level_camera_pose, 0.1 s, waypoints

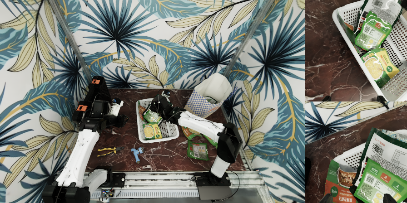R 41 660 503, -23 57 79, 90 43 -5, 58. L -158 645 389, 43 71 56, 89 -24 -38, 52. Camera 880, 2 78 62, 100 -2 0
R510665376477557579590543495058 L461661347543571556589476462052

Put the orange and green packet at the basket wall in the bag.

R504668374471572563595530509053 L456657349555568549575487435050
